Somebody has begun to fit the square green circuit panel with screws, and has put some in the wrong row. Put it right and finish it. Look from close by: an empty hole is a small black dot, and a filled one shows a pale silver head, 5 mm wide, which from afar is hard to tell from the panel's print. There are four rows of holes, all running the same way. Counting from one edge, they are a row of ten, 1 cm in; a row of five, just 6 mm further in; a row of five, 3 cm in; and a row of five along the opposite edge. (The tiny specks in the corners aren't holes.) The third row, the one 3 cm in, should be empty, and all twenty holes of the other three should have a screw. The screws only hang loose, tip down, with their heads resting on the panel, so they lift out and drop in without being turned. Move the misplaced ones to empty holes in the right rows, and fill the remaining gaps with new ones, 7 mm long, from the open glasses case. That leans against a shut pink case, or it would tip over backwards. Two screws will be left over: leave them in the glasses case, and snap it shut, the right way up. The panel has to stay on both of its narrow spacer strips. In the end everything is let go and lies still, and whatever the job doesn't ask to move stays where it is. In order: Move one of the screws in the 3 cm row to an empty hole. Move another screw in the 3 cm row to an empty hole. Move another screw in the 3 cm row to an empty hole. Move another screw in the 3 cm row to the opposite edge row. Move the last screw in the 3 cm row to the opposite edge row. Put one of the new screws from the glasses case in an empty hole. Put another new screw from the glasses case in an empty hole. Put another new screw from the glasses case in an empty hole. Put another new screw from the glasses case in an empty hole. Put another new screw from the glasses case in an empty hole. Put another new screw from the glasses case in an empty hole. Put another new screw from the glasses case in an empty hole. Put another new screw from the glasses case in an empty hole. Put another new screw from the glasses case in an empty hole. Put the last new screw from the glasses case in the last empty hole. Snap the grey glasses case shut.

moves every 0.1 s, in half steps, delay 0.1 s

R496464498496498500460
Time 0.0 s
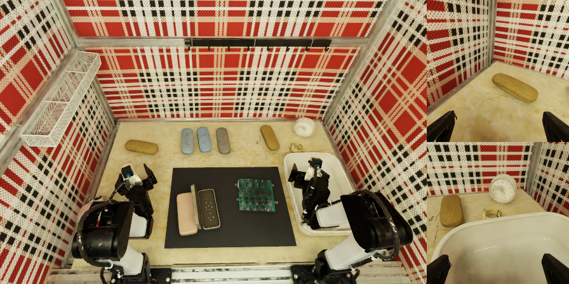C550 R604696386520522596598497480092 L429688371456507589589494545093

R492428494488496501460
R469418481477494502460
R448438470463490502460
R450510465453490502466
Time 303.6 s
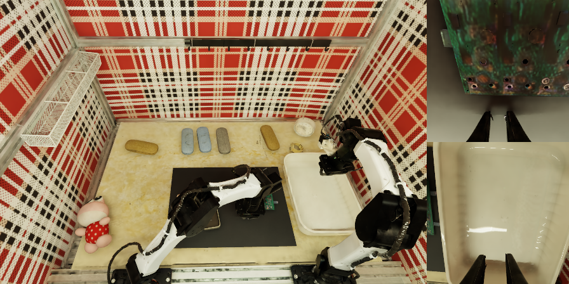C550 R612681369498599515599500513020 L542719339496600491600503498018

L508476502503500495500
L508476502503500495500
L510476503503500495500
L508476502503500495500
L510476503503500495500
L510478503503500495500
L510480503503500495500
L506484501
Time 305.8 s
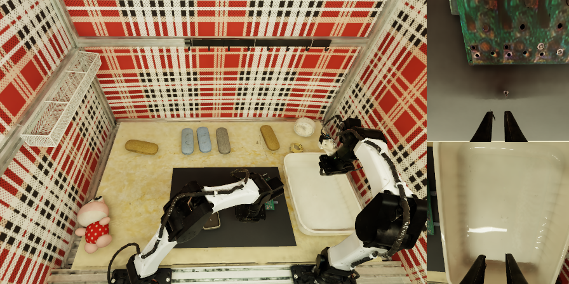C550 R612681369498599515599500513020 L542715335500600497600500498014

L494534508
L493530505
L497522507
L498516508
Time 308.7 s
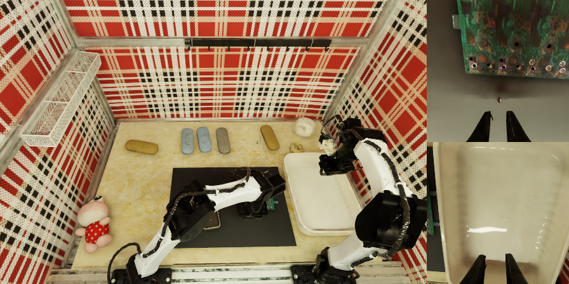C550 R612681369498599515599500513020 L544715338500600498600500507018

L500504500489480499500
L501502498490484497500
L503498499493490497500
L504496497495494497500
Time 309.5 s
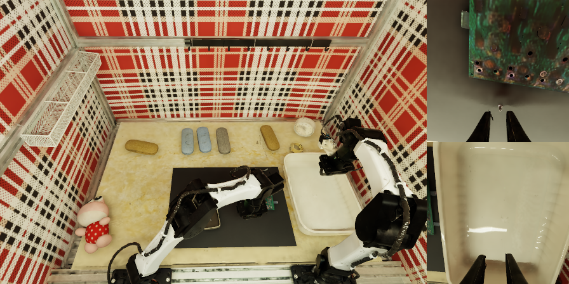C550 R612681369498599515599500513020 L544716338499600493599502517018

hold
hold
hold
hold
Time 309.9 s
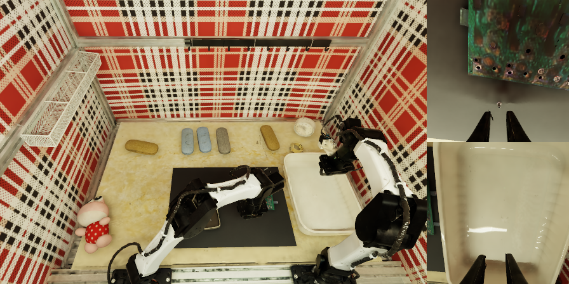C550 R612681369498599515599500513020 L544716338500600492599501517018

L500506504500500500495
L498510508500500500495
L499514511
L499516511
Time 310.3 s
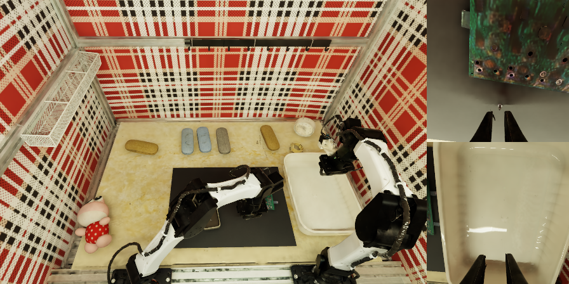C550 R612681369498599515599500513020 L543716339500600492598502518014

L503512508
L506506505
L506504505502504496500
L507504503
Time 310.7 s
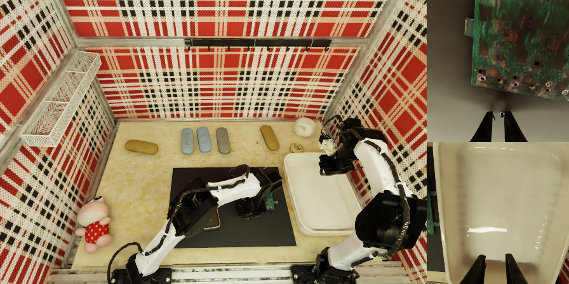C550 R612681369498599515599500513020 L543718339499600491598503519014

L507504503
L506504505
L505502504
hold
hold
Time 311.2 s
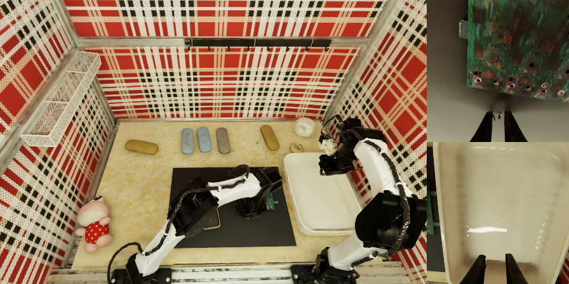C550 R612681369498599515599500513020 L544718340500600492598501518014

hold
hold
hold
L498508499
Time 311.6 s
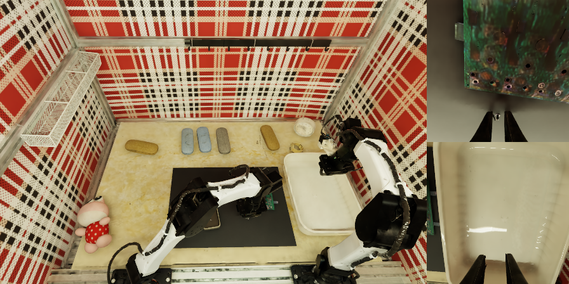C550 R612681369498599515599500513020 L544718340501600492599501517014

L496514498
L496514498
L496512498
L499508497
L499506497
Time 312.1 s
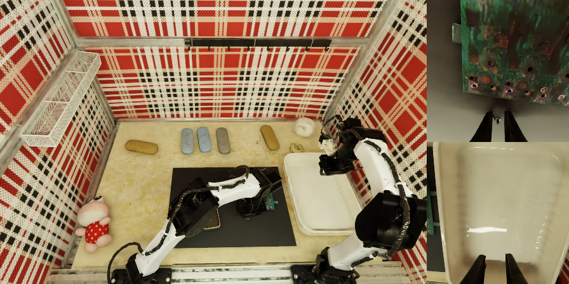C550 R612681369498599515599500513020 L544719340501600492599501517014

L497504496
L497504496
L497504496
L496502498
L496502498
L497502496
L496502498
L496502498
L496502498500500500495
L496502498500500500495
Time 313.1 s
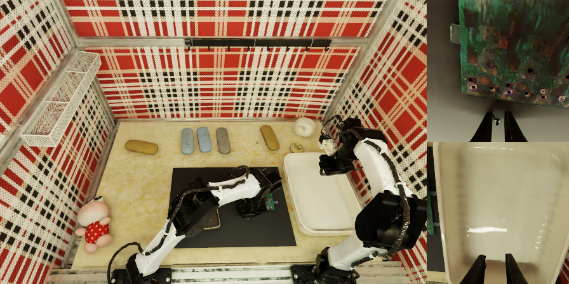C550 R612681369498599515599500513020 L544719340501600492599500517013

L495502497499500502495
L495502497499500502495
L495502497499500502495
L495502497
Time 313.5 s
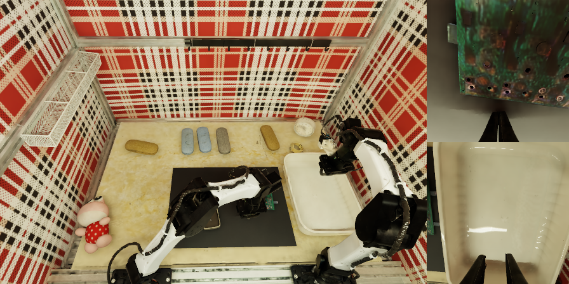C550 R612681369498599515599500513020 L544719340502600492599500517002

L495502497
L495502497
L495502497
L495502497
L495502497
L495502497
L495502497
L495502497
L495502497
L495502497
L495502497
L500480500504500497500
L503458504506500492500
L506444505510500489500
L508428506511500487500
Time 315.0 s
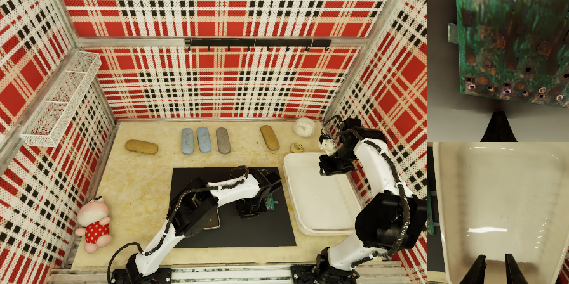C550 R612681369498599515599500513020 L544719340502600493599499517001

L514414509527506486500
L513406506540512486500
L513416506553516488500
L520428505560520487500
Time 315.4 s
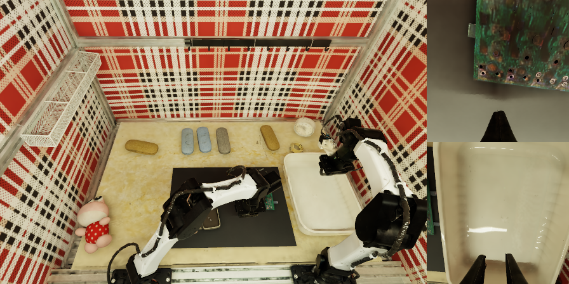C550 R612681369498599515599500513020 L542712339504600503599496513001

L524444514564520487500
L524452523564518487500
L526452528568518484500
L530448530569518482500
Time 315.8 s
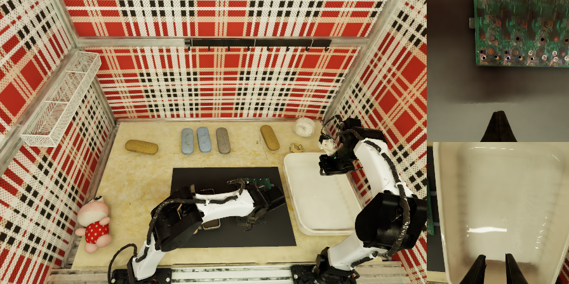C550 R612681369498599515599500513020 L542712335505597523600495501001

L533444527570518480500
L540438528570518478500
L540436528570518478500
L540436528569518478500
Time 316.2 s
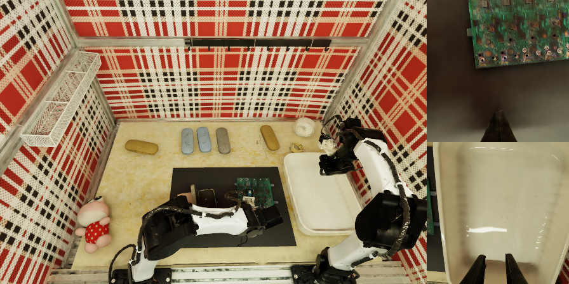C550 R612681369498599515599500513020 L541714334510587549599497485001

L541432526569516478500
L541430524569516476500
L542426523570516474500
L541424522569518473500
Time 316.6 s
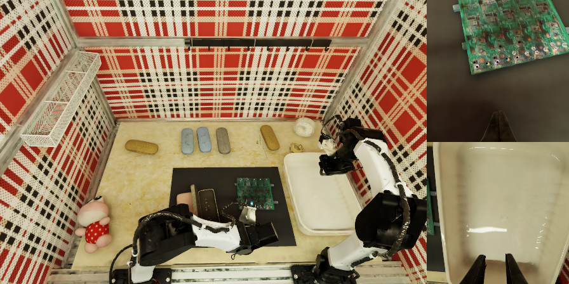C550 R612681369498599515599500513020 L541716333517574566597501474001

L541420522569516473500
L544416519568516470500
L545416517559512471500
L541424516546508473500
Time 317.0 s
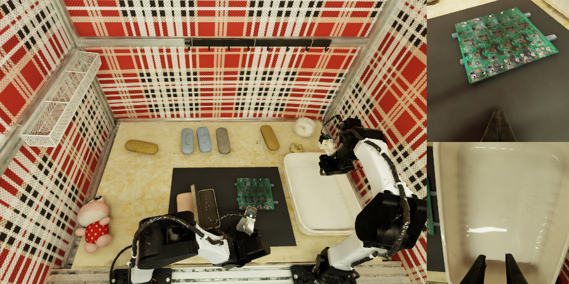C550 R612681369498599515599500513020 L541714334530551581592507462001

L537450516534502476500
L530472512523500480500
L525488508515498483500
L520482505511498483500
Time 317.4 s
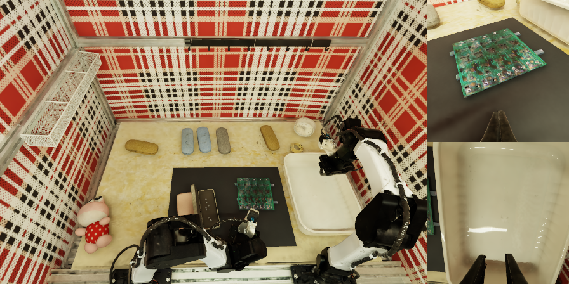C550 R612681369498599515599500513020 L543715335533542584591509460001

L520476505509498482500
L520478505509496482500
L518484504508496484500
L516488503507496486500
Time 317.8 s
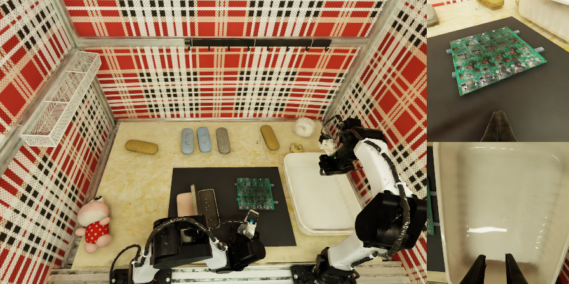C550 R612681369498599515599500513020 L544717335534540585591508460001

L518486504507498486500
L518484504507498486500
L517488502506498487500
L515488501505498489500
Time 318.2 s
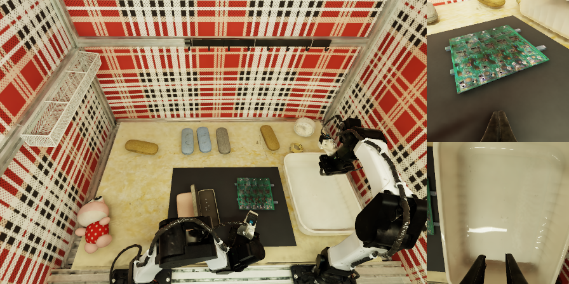C550 R612681369498599515599500513020 L544718336534538586592506461001

L515488501504500491500
L515488501502500492500
L515488501502502492500
L515488501501502494500
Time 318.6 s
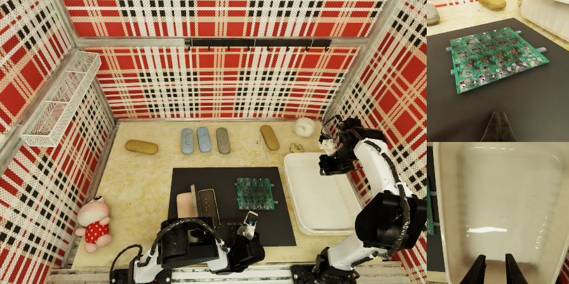C550 R612681369498599515599500513020 L544718336534537587592506462001

L516488499501502494500
L515488501501502494500
L513488500501502494500
L513488500501502494500
L511488501501500494500
L508490502
L504492500
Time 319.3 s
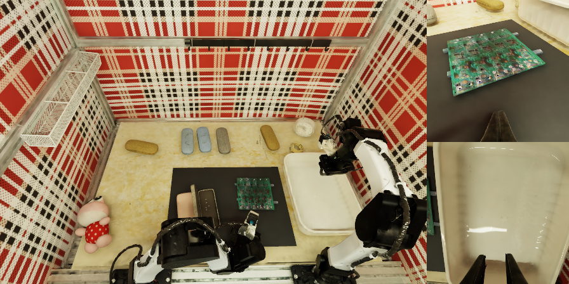C550 R612681369498599515599500513020 L546718336535537586592504461001

L500496500
hold
L498498499500498500521
L498498499500498500521
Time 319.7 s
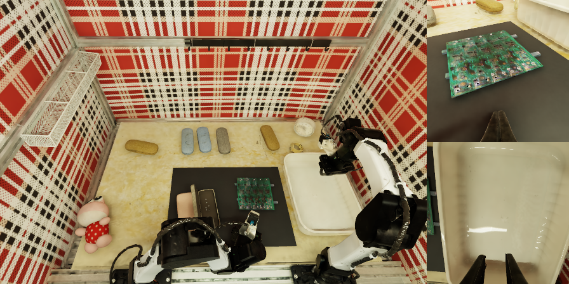C550 R612681369498599515599500513020 L546717336535536586592503461004

L498498499500498500514
hold
L496498503
L496500503
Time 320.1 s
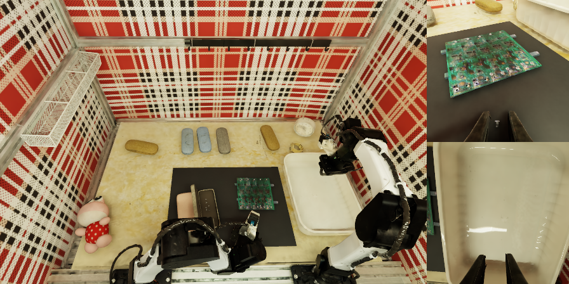C550 R612681369498599515599500513020 L546717335536536586592503460021

L496498503
hold
hold
hold
